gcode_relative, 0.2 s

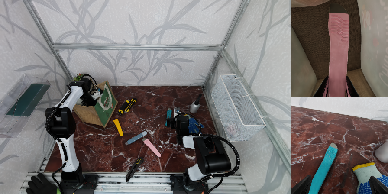R 383 -270 82, 87 0 -48, 7 -99 13, 95. L 431 290 111, 6 -15 -99, -46 -88 11, 26. Camera -120 -62 929, 63 0 -78, 1 -100 0

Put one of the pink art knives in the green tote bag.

T2 G91 G1 X0.2 Y-1.1 Z-8.2 A-0.2 B-0.2 C0.3 S14.7
